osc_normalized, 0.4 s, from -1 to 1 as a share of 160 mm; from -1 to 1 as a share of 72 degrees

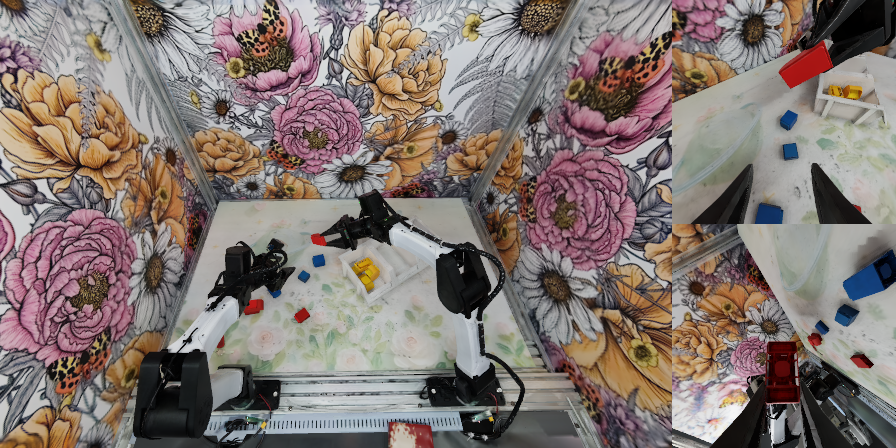R 398 78 184, -3 93 -38, -51 -34 -79, 31. L 329 205 143, 66 -56 -50, -66 -75 -3, 55. Camera -136 54 887, 65 -1 -76, -2 -100 0

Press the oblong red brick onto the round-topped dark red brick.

[-0.003, -0.002, -0.002, 0.000, -0.001, -0.002, 0.56, 0.180, -0.218, 0.059, 0.217, -0.447, -0.240, -0.21]
